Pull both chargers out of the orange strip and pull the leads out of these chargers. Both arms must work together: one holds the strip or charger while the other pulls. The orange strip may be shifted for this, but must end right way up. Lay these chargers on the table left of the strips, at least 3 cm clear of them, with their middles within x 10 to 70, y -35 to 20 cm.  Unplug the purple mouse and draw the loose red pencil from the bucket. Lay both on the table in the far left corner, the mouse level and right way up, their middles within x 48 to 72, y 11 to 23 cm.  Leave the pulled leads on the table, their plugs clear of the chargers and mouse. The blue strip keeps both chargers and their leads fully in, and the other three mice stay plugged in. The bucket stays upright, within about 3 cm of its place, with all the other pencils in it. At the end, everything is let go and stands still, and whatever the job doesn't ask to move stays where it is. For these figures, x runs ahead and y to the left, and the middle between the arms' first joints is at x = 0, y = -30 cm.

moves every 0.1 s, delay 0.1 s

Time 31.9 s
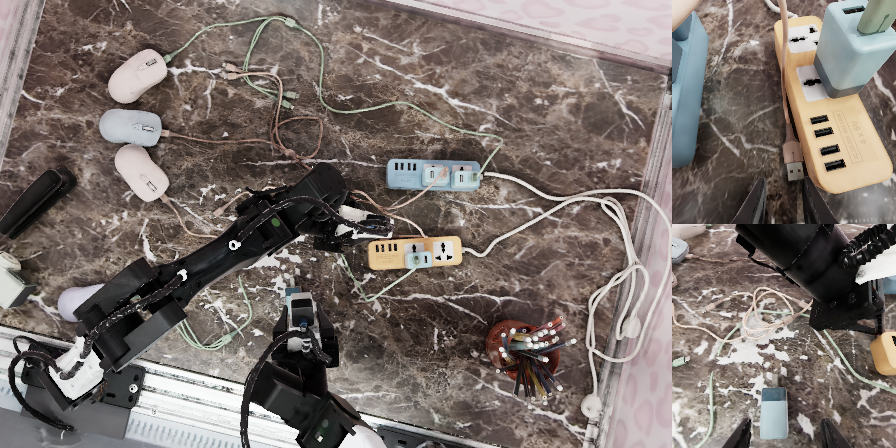C588 R486767232495571571600502506049 L518784265576565492486504401028

R527485490487511508500 L496474504501497495500
R527481490486512511500 L495473504501497495500
R528481488484512512500 L495474503501497495500
R524485489486510511500 L495476503500497496500
R526481488486511512500 L495476503500497496500
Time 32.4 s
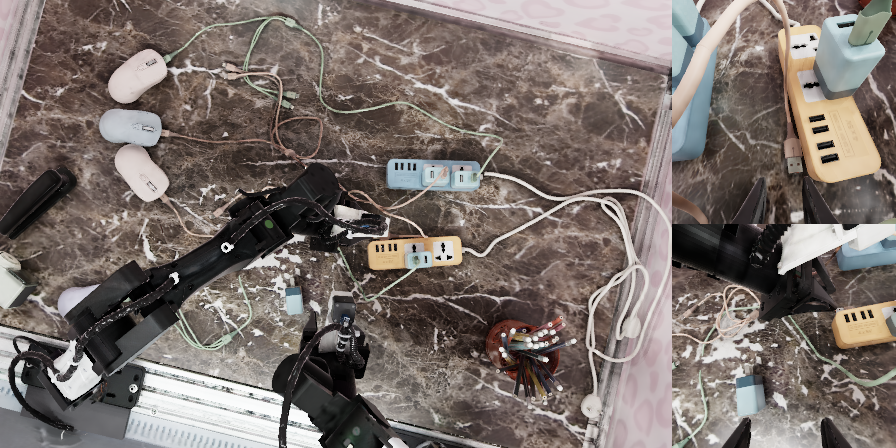C588 R500760230497581559598513487049 L516780266577563494489504401028

R527481486484511513500 L495475503500497495500
R521484487486509511500 L495477503500497496500
R524481487486511513500 L495476503501497496500
R525481485484511514500 L495474503501497495500
R521485487486509512500 L495476502501498496500
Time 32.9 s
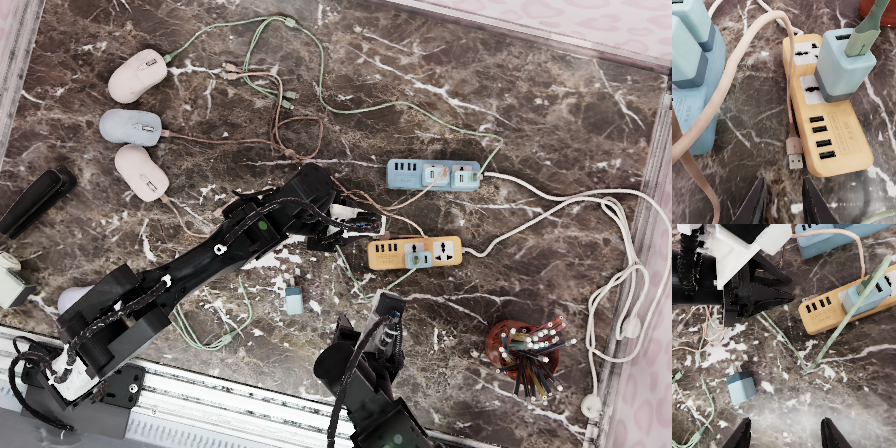C588 R510755227495587548594521472049 L515778266579562495491504401028

R520484490486510513500 L495476502501497495500
R519486490485510515500 L495477501501497495500
R524488497483513517500 L493479498500497495500
R523492502482513518500 L494480497500496495500
R517498506482511518500 L494481496501496495500
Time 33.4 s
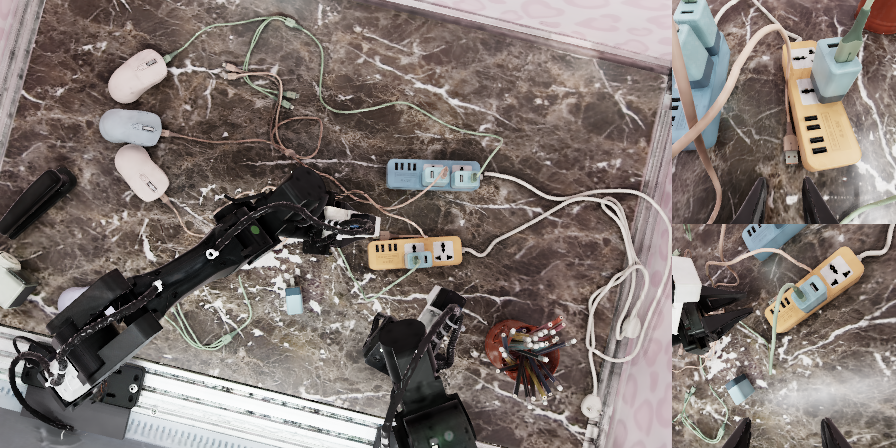C588 R524749228489593534579529446049 L513775265580560497493504400028

R514501508482511519500 L495483494501496494500
R512500511484511520500 L496484493502496494500
R513499513484512520500 L497484494502496494500
R513498514485512520500 L498483493502496494500
R513498515485513520500 L499482492502496494500
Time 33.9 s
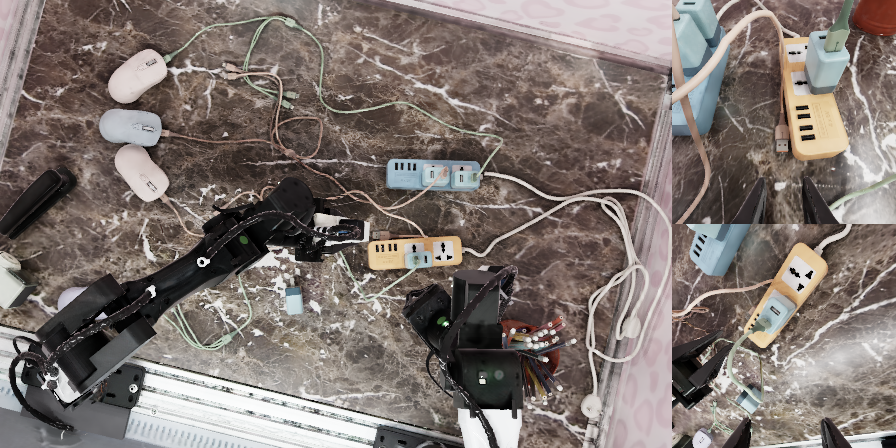C588 R535753234476596516559528425049 L510776263582558500497503400028

R513498514485514520500 L499482491502496494500
R513498514485514520500 L499483492502496494500
R513497514484515521500 L499484492502496494500
R513497513484516521500 L499484492502496494500
R510502511483517521500 L498484492503496494500
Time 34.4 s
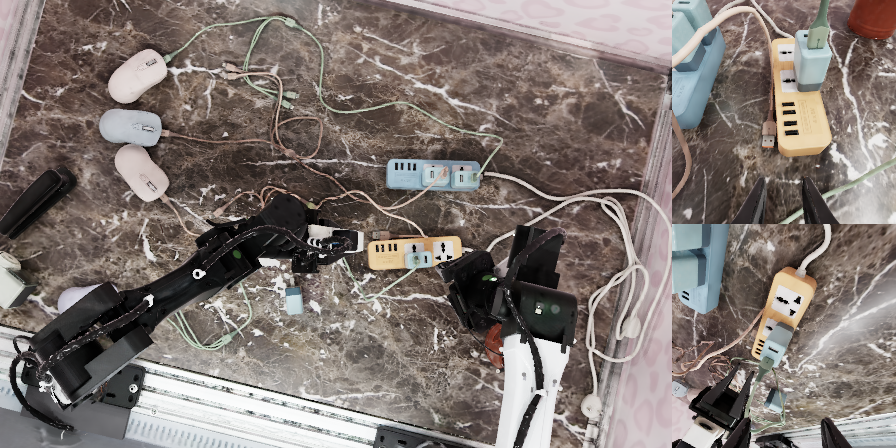C588 R544755242462592507541524412049 L508776259583556502500503400028

R506506509482517521500 L499483492503496494500
R499514506481517521500 L499483493503496494500
R495517504482515520500 L499483494502496494500
R492514501485513517500 L499483496502497494500
R491510501488511514500 L500483497502497495500
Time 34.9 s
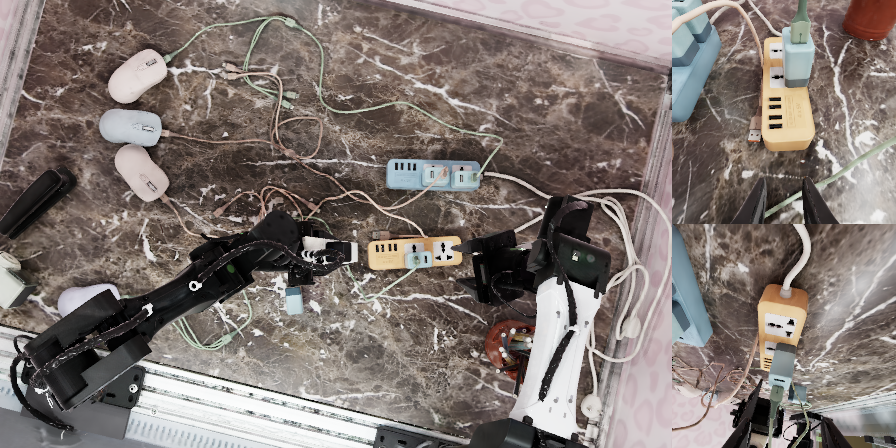C588 R548765247445583497519509402049 L506777255585553504503503400028

R491506501490509512500 L501483498502497495500
R492505501492508511500 L501484498502498495500
R493506501492507510500 L500485498502498496500
R494504501493507509500 L500485498502498496500
R495502500494506508500 L500485498502498496500
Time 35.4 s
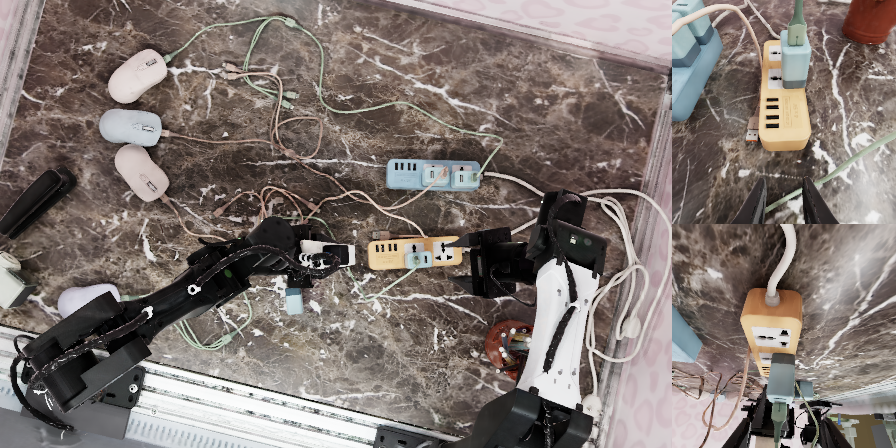C588 R546769247439579494513502401049 L506776255585552506505503400028

R495502500495506507500 L500485498502498496500
R495502500495506507500 L500485498502499497500
R495504500494506508500 L500485498502499497500
R495504499494506508500 L500485499502499497500
R496502498495505507500 L500486499502499497500
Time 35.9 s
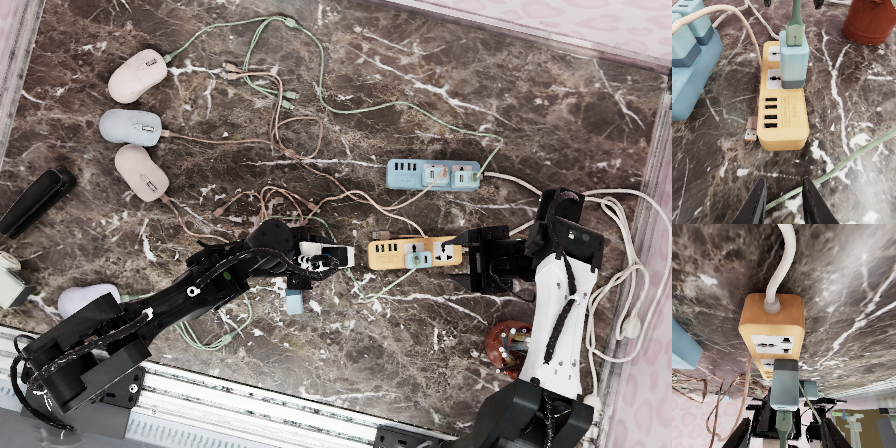C588 R546772248437577494510500401049 L506776254586551506505504400028

R496499497496505506500 L500486499502499497500
R496497497496504506500 L500486499501499497500
R496497496496504506500 L501487499501499497500
R496497495496504506500 L501492500
R496498495495503505500
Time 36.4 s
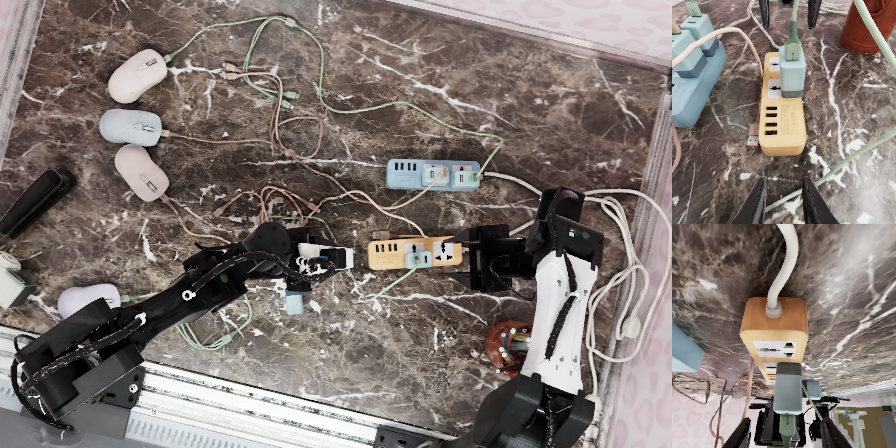C588 R546772249435576495508501400049 L506772254587549508506505400028

R496499495495502504500 L499502500
R496500495496501503500 L499502500
R497499497
R499499498
hold
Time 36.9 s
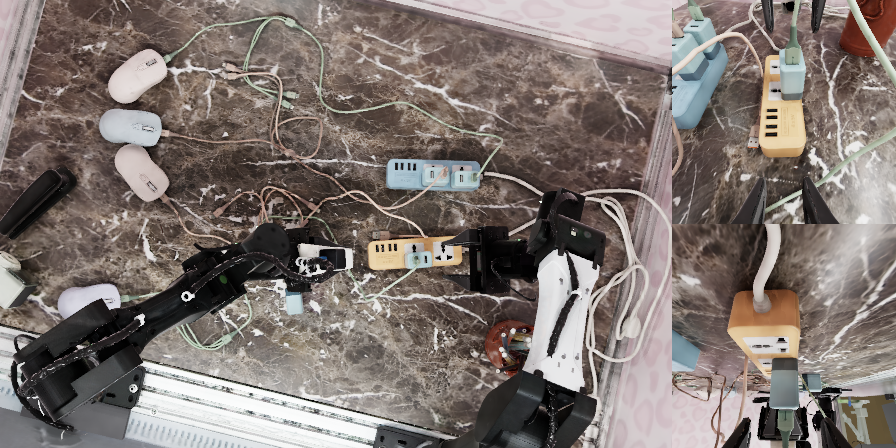C588 R545771247432573494506497400049 L506772254587548508506505400028

hold
hold
hold
R499502500 L503502500500500501540
R498505501 L506503500500499501540
R494511502501498499500 L514506501500499500525
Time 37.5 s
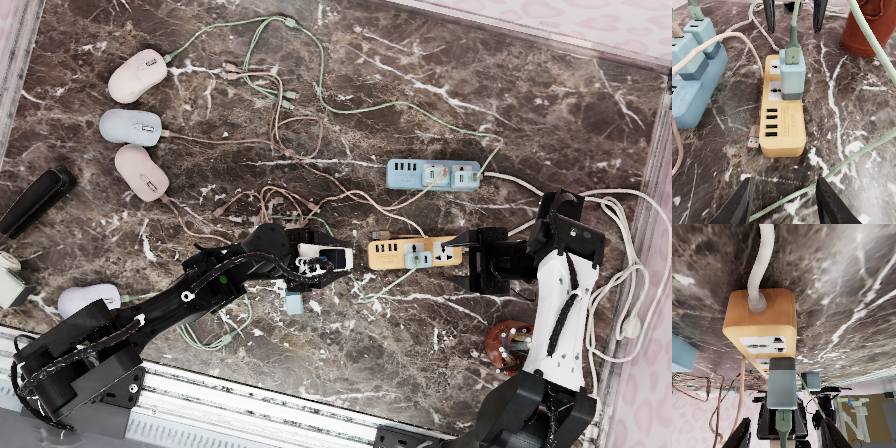C588 R544772247432573493506496400049 L506772254587548508507505400057

R492516504502497499500 L522508502500498500505
R489520505502497499500 L530512504
R486522506502496499500 L532513505
R488519507503497499500 L526512506
R490516508503498499500 L522511505
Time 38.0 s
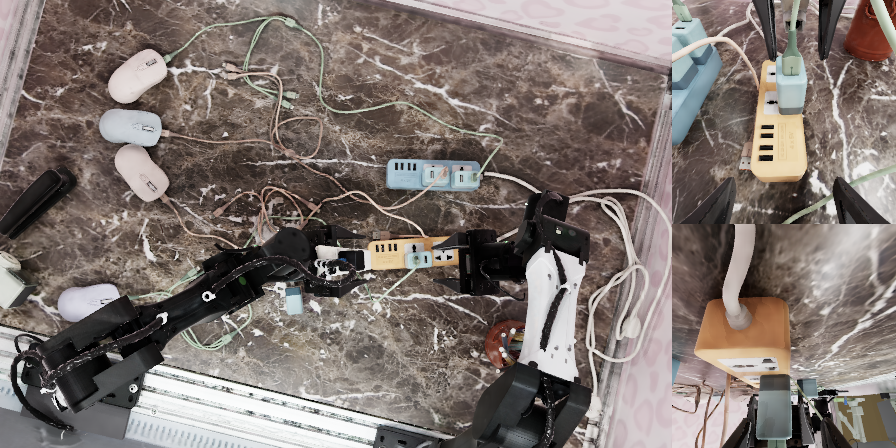C588 R540778246432572490509494401049 L515775254587548509507505400071

R493513508503500499500 L519511505
R493511507503500499500 L518511504500498500500
R493510506 L516511503
R494508506503499499500 L514510502
R495506507503499499500 L511508502
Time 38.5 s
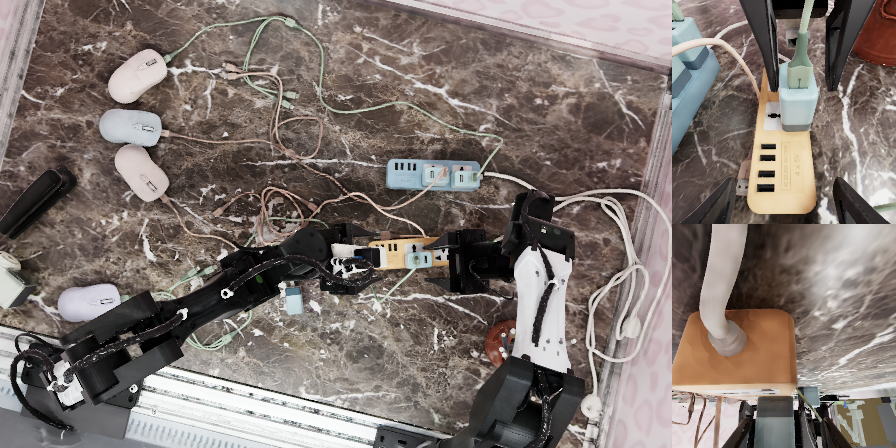C588 R538781246432573490509495401049 L520777255587548510509505401071

R495506506 L511508502
R495507505 L512509502
R494507505 L513510502
R495505505 L511510501
R496504506 L508509501
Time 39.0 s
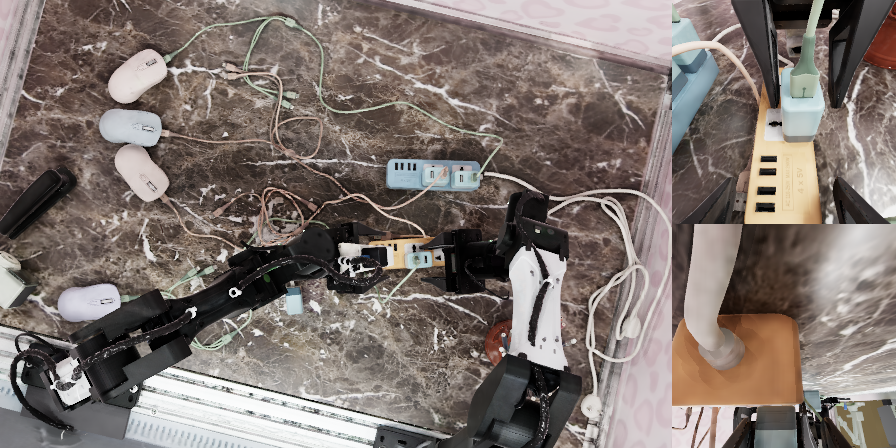C588 R537782246432573490509495401049 L522778255587548511509505401071

R498503505 L506507501
R498503505 L505507501
R498503504 L505507501
R498503504 L505507501
R498502504 L504506500
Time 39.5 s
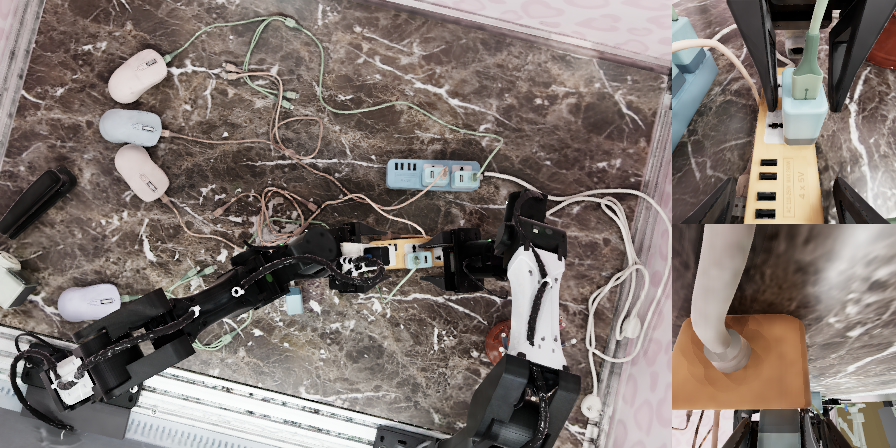C588 R537783247433573491509496401049 L523779256587548511510505401071

R498502503 L502504499
R499501502 L501502499
hold
hold
hold
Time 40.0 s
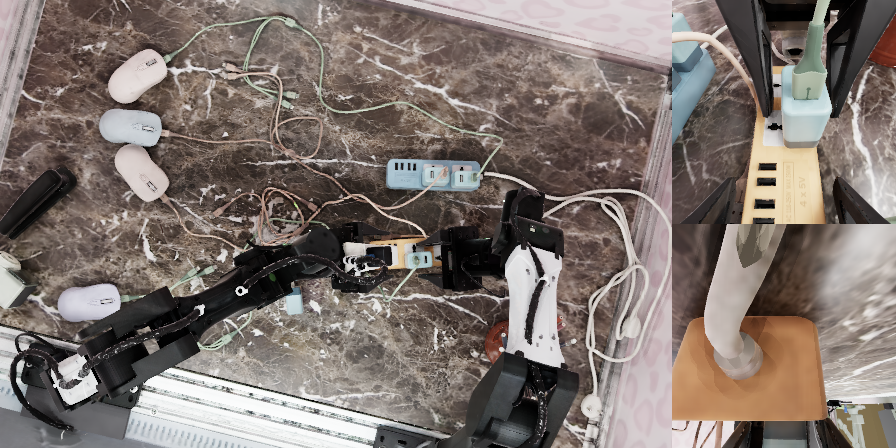C588 R536783247433574491510497401049 L524780256587548511510505401071

hold
R501500500500500500460 L500501500500500501460
R501500500500500500460 L500501500500500501460
R500500500500500500469 L499500500500500501460
R501500500500500500475 L499500500500500501460
R501500500500500500475 L499501500500500501460
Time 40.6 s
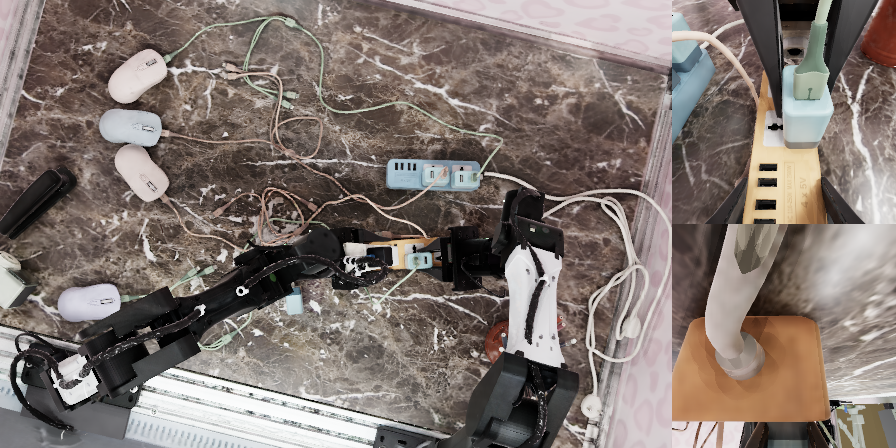C588 R536783247433573491510497401026 L524780255587548511510505401050

R500500500500500500475 L499501500500500501460
R500497500
R500494500 L499502500
R500486500 L499502500
R501478500 L499503500
R501468500 L499503500
R500460499 L498504500
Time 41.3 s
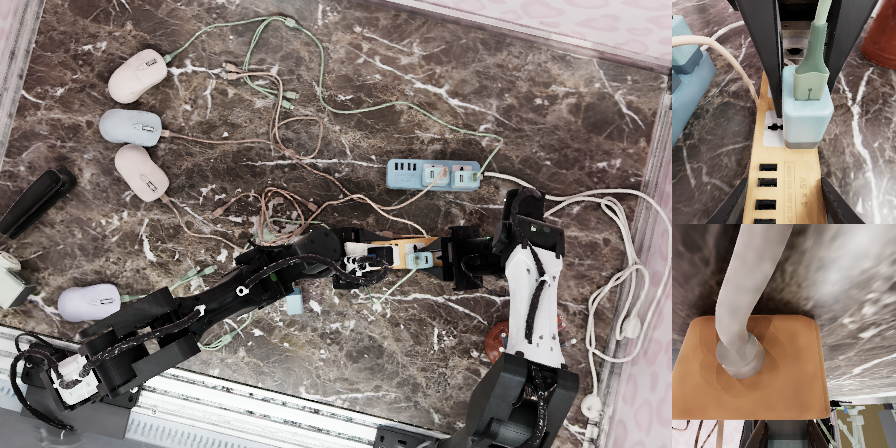C588 R537782248434574491510497401026 L525779256587547511510506401050

R498461498 L496507499
R497459497501501503490 L494510497498500503490
R496457496501501504490 L493513497498500504490
R496454496501501504490 L492514497497500504490
R495451496502502504490 L492514497497500505490
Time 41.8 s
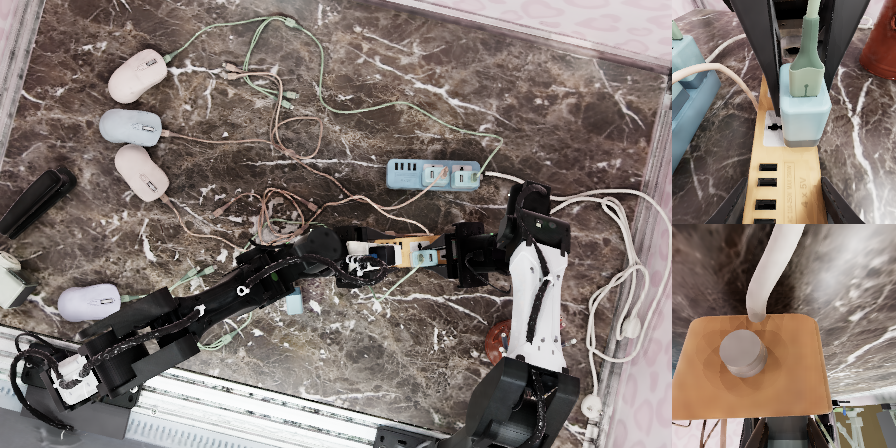C588 R538778249436576489511495401026 L525776256589544511509507401050

R495452496502501504490 L492516495497500505490
R497462496502501502490 L496507498
R499472496 L499502499
R499476496 L499502499
R500474497 L499502499
